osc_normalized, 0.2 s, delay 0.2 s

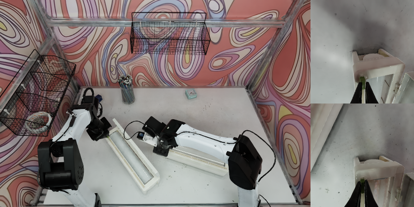R 271 32 94, 27 10 -96, 92 -31 23, 7. L 332 298 96, 13 -18 -98, 61 -76 22, 6. Camera -114 56 880, 64 0 -77, 0 -100 0

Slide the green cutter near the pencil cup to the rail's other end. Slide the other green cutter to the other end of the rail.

[0.002, 0.000, -0.002, 0.000, 0.000, 0.000, 0.95, 0.000, 0.000, 0.000, 0.000, 0.000, 0.000, 0.95]
